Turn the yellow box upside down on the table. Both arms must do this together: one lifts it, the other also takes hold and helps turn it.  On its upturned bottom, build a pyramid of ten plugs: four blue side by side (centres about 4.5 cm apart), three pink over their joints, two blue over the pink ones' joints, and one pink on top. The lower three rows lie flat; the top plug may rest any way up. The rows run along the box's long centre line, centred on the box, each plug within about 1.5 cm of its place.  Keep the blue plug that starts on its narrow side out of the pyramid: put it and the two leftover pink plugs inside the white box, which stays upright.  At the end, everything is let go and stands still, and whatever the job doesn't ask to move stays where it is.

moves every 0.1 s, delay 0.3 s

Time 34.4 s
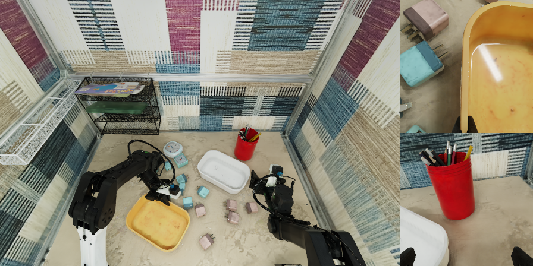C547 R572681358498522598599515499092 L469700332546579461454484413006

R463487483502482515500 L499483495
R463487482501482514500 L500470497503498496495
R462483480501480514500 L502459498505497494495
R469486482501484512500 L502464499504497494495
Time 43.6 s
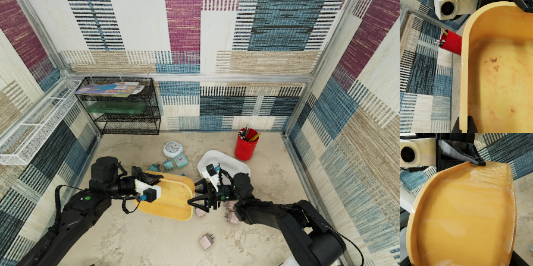C547 R493662325400499494494546589076 L468651336580537547496581442006

R511496502529498498490 L509491490529499498495
R511497501528498497490 L509493489529499498495
R510497501528498497490 L508494489529499498495
R508498500521498498490 L507496492522499498495
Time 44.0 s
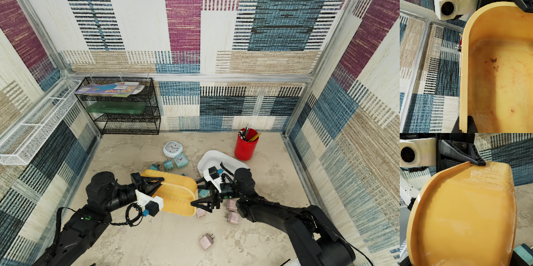C547 R495661326400503492493521597076 L470648333580521556499594465006

R507498500519498498490 L506497492520499499495
R507499500518498498490 L506499492519499499495
R506499499518498498490 L505500492519499499495
R506500498519498498490 L505500491519500499495
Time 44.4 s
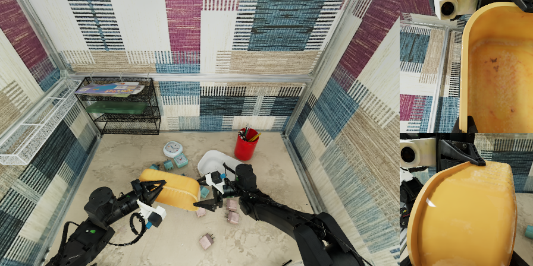C547 R497660326401508493492498600076 L472646330580506560502599488006

R506500498519498498490 L506501490520500499495
R507500498519498498490 L506501490519500499495
R506501497513498498490 L505502493514500499495
R504500497509498499490 L503501495509500500495
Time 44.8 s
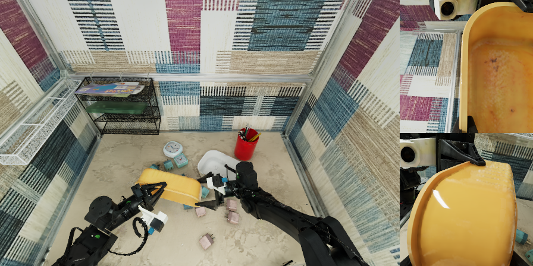C547 R499659327401511494492479598076 L473646327580493560504600507006

R502500497505498499490 L502501496506500500495
R502502496503498499490 L502502497504499500495
R502503496 L502504497
R502503496 L501504497
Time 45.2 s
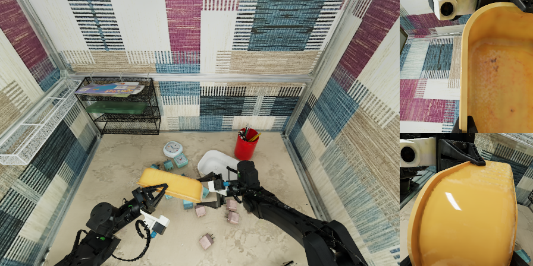C547 R500659327401513496492470595076 L474645326580487558504599517006

R502503496 L501504498
R501502497 L501502499
R501501498
R500500498
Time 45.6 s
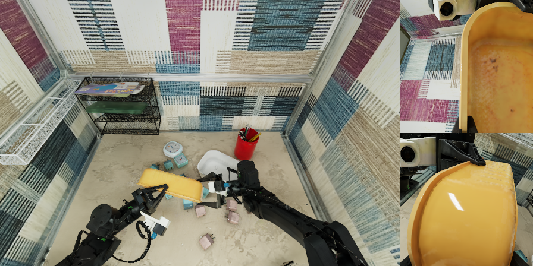C547 R500659327401513496491468594076 L474646326580485558504598519006

R500500498
R500500498
R500500498
hold
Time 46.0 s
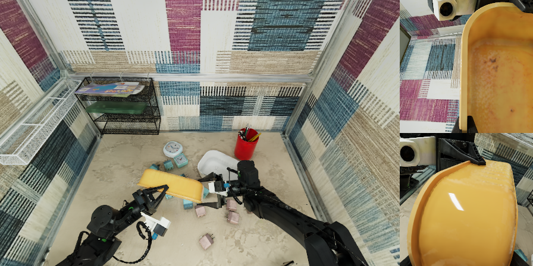C547 R500659327401514495491467594076 L474646326580485559504598519006

R500500498
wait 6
L499500500500500500540
L499500500500500500540
L499500501499500500540
R500501504 L499500501499500499514
R499501506501503500490 L499500502499499499507
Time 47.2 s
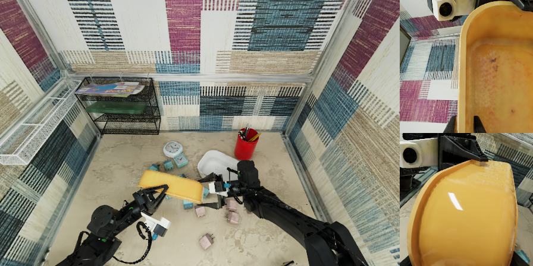C547 R500659325401513493489468594076 L475646325580485558504598520030

R499501506501503500490
R499501505501503500490
R500502505501503500490
R500503504 L490507491
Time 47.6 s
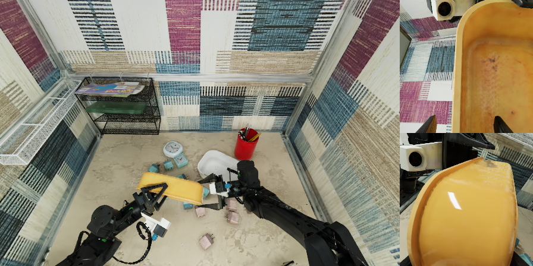C547 R500659325401513491488469594076 L475646325580485558504598520057

R500503502 L482514481
R500503501 L477519473
R500503500 L471512473
R500502500 L468508475
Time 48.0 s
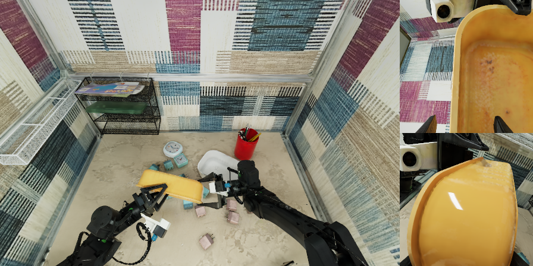C547 R500659326401513494490467594076 L474647324580485558504598520057

L467506475496502502500
L481497482495505502500
L496490491493508503500
L505479499493509502500
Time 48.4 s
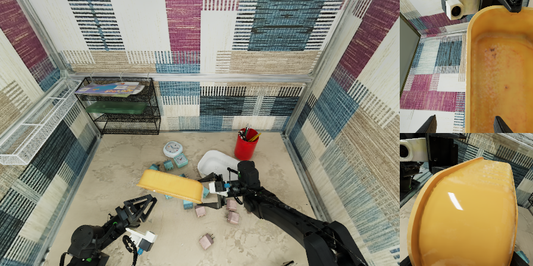C547 R500659326401513494491468594076 L462646315577478560506596528057

L504472498498507501500
L500469507495505500500
L498471516490504500500
L498471522488503499500
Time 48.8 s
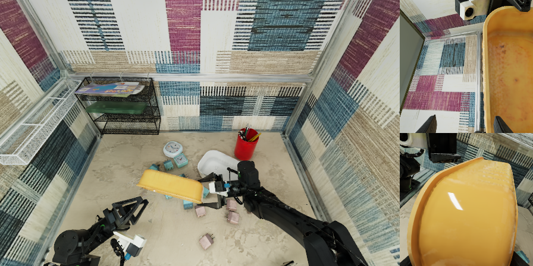C547 R500659326401513494491468594076 L458640312580479556506596527057

R498501495504501498490 L497477528483502498500
R495503490509502496490 L495486532478502498500
R491507483516504493490 L494489537474501497500
R489508476522505492490 L494491538471501496500
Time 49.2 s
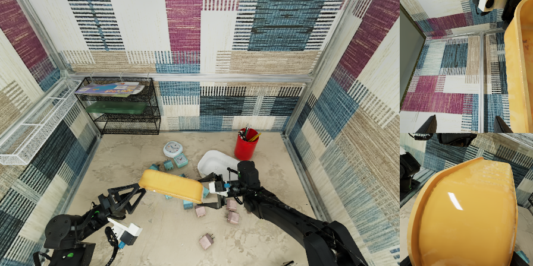C547 R500660326401513495491468594076 L458629319582483555508598520057

R488510475526507491490 L496495536470501495500
R489514479527508490490 L497497535470500494500
R489518483528509488490 L497503535470500494500
R489519485529510488490 L497506534470499494500
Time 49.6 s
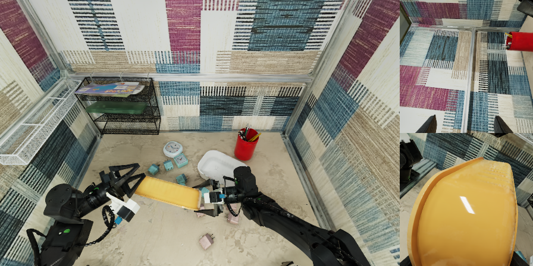C547 R497662320402519498490457590076 L457624330581493558510600499057

R489520486529510487490 L497509534470498495500
R490520487529511487490 L497512534470497495500
R490520490530511487490 L496516533470496496500
R491519492530512488490 L497521533470496497500
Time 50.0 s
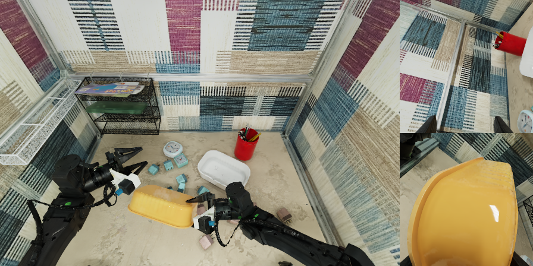C547 R492668310405530508487438578076 L456624343581505558514595471057

R491518494531512489490 L498526532470495498500
R489515496532512490490 L500530531470495498500
R488516497532511490490 L502535529470494499500
R487517498531512490490 L503537528471494500500
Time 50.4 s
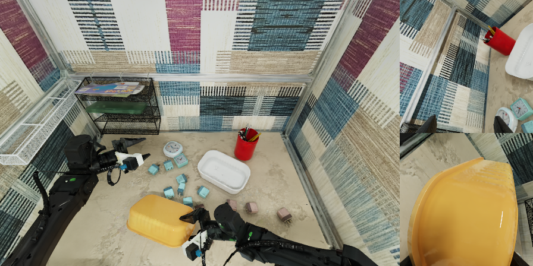C547 R487680300412544521476423560076 L456629356579521557519581445057

R489519499529511491490 L505538523472494501500
R489519501528511493490 L505538520474495502500
R492514504522510496490 L504530514479496502500
R498506508515509498490 L504532513479495502500
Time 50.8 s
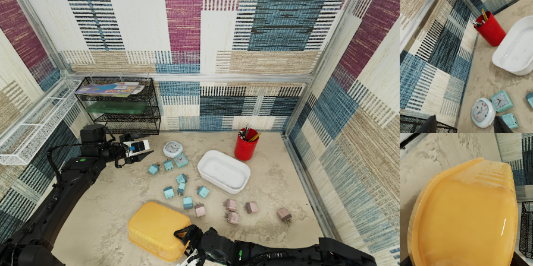C547 R483689293420550533465416541076 L456638366576534555523566428057

R503499510509507500490 L505535513478495503500
R505496510506506500490 L505530511482496503500
R503495507504504501490 L505535511481496504500
R501495505504503501490 L505538510480495504500
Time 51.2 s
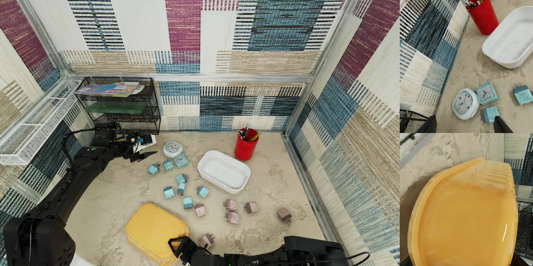C547 R479695291424547545461412527076 L457648372572547551526549417057

R500495504503502501490 L505532509483496504500
R500495503503502502490 L505537508481496505500
R499495502 L504540507480495506500
R499496501 L504535506483496506500
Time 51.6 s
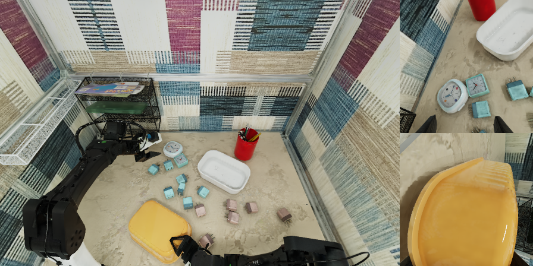C547 R481695293426547549461412526076 L459660377567559544529534410057

R498497500 L504540505482496507500
R498499499 L504543504481495508500
L504538505483495508500
L504543503482495509500
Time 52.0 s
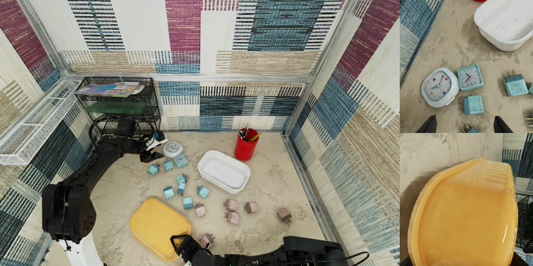C547 R481694294426545551463411525076 L459670381562569538531523408057

L503543502483495509500
L502542502484495509500
L501531498487497507500
L502526498489498507500
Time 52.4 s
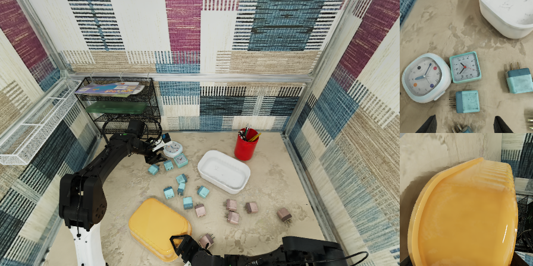C547 R481694294426544551463410524076 L460681384554578530535512407057

L503521499490498506500
L504520500491498506500
L505522498491499505500
L503521495491499505500
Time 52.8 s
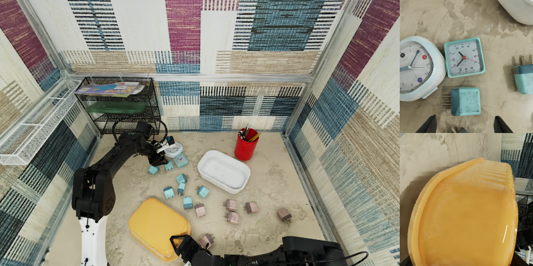C547 R481694294426544551463410524076 L461691386547585524538505408057

L503518495492499504500
L503516496493500503500
L503514496493500503500
L504515496493500503500
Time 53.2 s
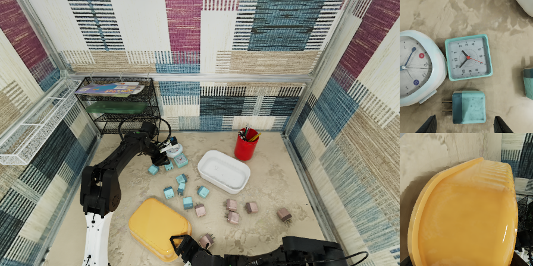C547 R481694294426544551463410524076 L462695388543588521541502409057

L503514495493500503500
L503512493494501502500
L503509493495501502500
L503507493495501501500
